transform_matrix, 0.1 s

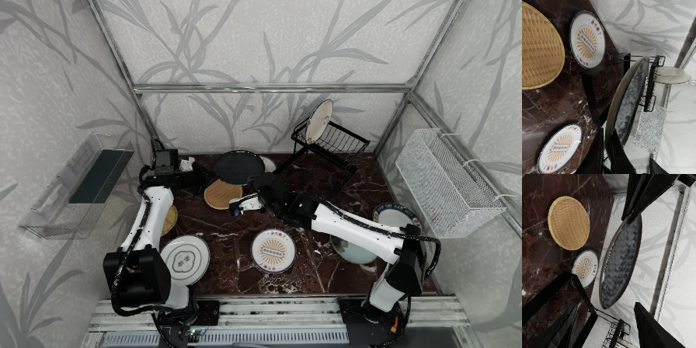R 325 87 277, 75 44 -49, 42 25 87, 61. L 389 225 256, 55 -65 -51, 31 -41 86, 6. Camera -120 65 883, 64 0 -77, -1 -100 0
right matrix: -0.507 0.421 0.752 0.325 0.862 0.250 0.442 0.087 -0.002 0.872 -0.490 0.277; gripper: 0.061
left matrix: 0.772 0.311 0.554 0.389 0.635 -0.411 -0.655 0.225 0.024 0.857 -0.515 0.256; gripper: 0.006

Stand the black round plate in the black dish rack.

right gripper: 0.062
left matrix: 0.775 0.318 0.546 0.390 0.632 -0.406 -0.660 0.225 0.011 0.857 -0.516 0.253; gripper: 0.000
